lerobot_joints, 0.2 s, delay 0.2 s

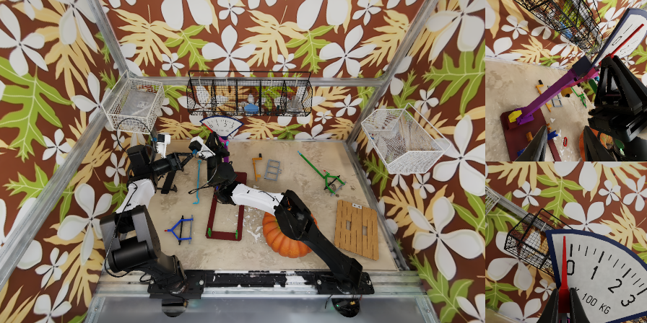R joints 58 147 124 56 48 -60, 451 179 333, 94 8 34, -12 -84 53, 11. L joints 20 88 57 8 71 -23, 402 278 268, 60 -79 -15, -49 -50 71, 36. Camera -118 66 881, 63 0 -78, 0 -100 0
{"right_j1.pos": 58.5, "right_j2.pos": 147.0, "right_j3.pos": 123.6, "right_j4.pos": 56.1, "right_j5.pos": 48.3, "right_j6.pos": -60.2, "right_grip.pos": 12, "left_j1.pos": 19.8, "left_j2.pos": 87.7, "left_j3.pos": 56.9, "left_j4.pos": 7.5, "left_j5.pos": 70.8, "left_j6.pos": -23.5, "left_grip.pos": 39}

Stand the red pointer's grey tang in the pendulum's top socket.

{"right_j1.pos": 58.4, "right_j2.pos": 146.8, "right_j3.pos": 122.8, "right_j4.pos": 56.7, "right_j5.pos": 48.8, "right_j6.pos": -60.1, "right_grip.pos": 0, "left_j1.pos": 19.8, "left_j2.pos": 87.7, "left_j3.pos": 56.9, "left_j4.pos": 7.5, "left_j5.pos": 70.8, "left_j6.pos": -23.5, "left_grip.pos": 40}
